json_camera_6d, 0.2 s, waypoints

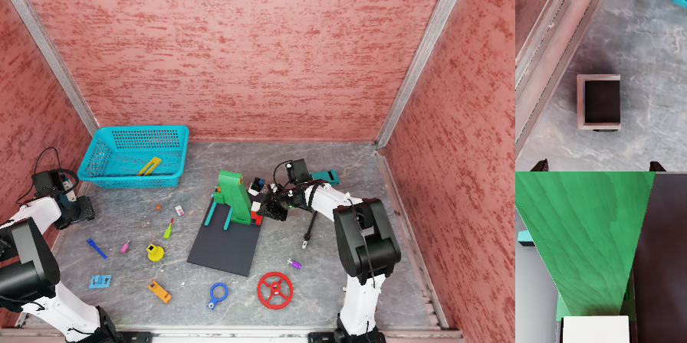R 11 118 940, -71 30 64, 23 -76 61, 29. L -563 134 930, -23 20 95, 89 -34 29, 56. Camera 882, 1 -63 -78
{"right": {"position": [0.011, 0.118, 0.940], "rotation": [-0.666, -0.582, -0.467, 0.231, -0.756, 0.612], "gripper": 0.029}, "left": {"position": [-0.563, 0.134, 0.930], "rotation": [-0.384, -0.917, 0.104, 0.894, -0.342, 0.290], "gripper": 0.056}}

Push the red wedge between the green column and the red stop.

{"right": {"position": [0.010, 0.127, 0.948], "rotation": [-0.674, -0.585, -0.451, 0.237, -0.750, 0.618], "gripper": 0.025}, "left": {"position": [-0.563, 0.134, 0.930], "rotation": [-0.384, -0.917, 0.104, 0.894, -0.341, 0.290], "gripper": 0.055}}
